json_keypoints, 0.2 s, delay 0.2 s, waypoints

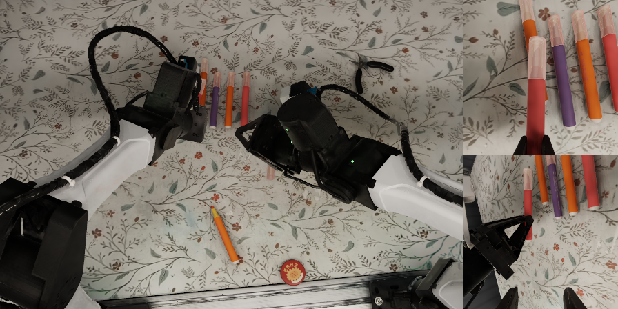R 298 -3 136, 45 59 -66, -26 -63 -74, 36. L 382 105 57, 43 -21 -88, -32 -95 7, 14. Camera 50 46 849, 30 -2 -96, -9 -100 -1
{"right": {"points": [243.5, -73.7, 216.2, 305.1, 15.0, 157.0, 290.8, -20.1, 115.8]}, "left": {"points": [330.3, 130.0, 162.6, 376.6, 89.0, 58.4, 387.2, 121.0, 56.0]}}

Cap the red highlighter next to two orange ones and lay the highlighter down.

{"right": {"points": [274.5, -61.6, 180.7, 274.5, -22.7, 63.7, 262.7, -77.6, 59.1]}, "left": {"points": [351.8, 129.5, 127.8, 411.9, 110.4, 25.2, 414.9, 130.1, 25.2]}}
